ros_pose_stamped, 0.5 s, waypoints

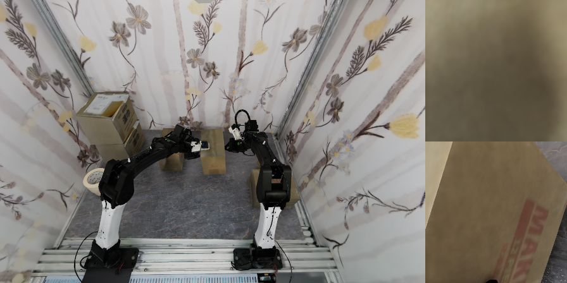R 480 -181 169, 33 65 -68, 32 -76 -56, 0. L 477 -40 145, 38 -63 -68, -90 -7 -44, 59. Camera -111 -86 883, 67 -2 -75, 0 -100 3
right_pose: {position: {x: 0.4802, y: -0.1811, z: 0.1685}, orientation: {x: -0.912, y: -0.097, z: -0.219, w: 0.333}}
right_gripper: {position: 0.0000}
left_pose: {position: {x: 0.4765, y: -0.0396, z: 0.1448}, orientation: {x: 0.615, y: -0.679, z: 0.392, w: 0.078}}
left_gripper: {position: 0.0585}

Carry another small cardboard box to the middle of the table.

right_pose: {position: {x: 0.4569, y: -0.1495, z: 0.1955}, orientation: {x: -0.887, y: -0.135, z: -0.227, w: 0.380}}
left_pose: {position: {x: 0.4533, y: -0.0549, z: 0.1785}, orientation: {x: 0.593, y: -0.671, z: 0.437, w: 0.077}}
left_gripper: {position: 0.0582}
